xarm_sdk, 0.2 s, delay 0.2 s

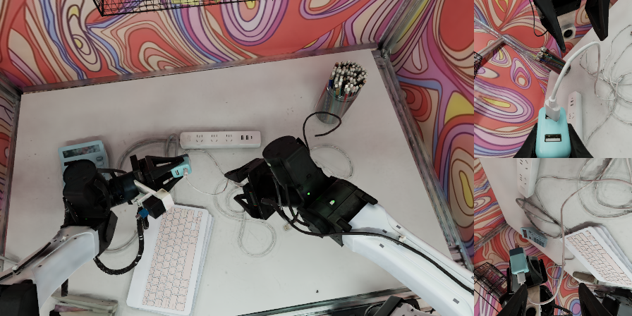R 314 -27 182, 34 65 -68, -78 -21 -59, 53. L 377 84 172, 28 -96 -10, -59 -9 -80, 26. Camera 149 -10 792, 35 -5 -94, -15 -99 0
right.set_servo_cartesian([314.3, -27.3, 182.4, -138.9, 25.5, -54.3])
right.set_gripper_position(488)
left.set_servo_cartesian([376.8, 84.1, 172.2, -96.8, -36.1, -159.8])
left.set_gripper_position(243)

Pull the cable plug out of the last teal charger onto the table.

right.set_servo_cartesian([328.7, 28.1, 211.2, -118.0, 24.6, -41.1])
right.set_gripper_position(357)
left.set_servo_cartesian([378.6, 89.9, 173.8, -96.5, -35.1, -158.9])
left.set_gripper_position(0)
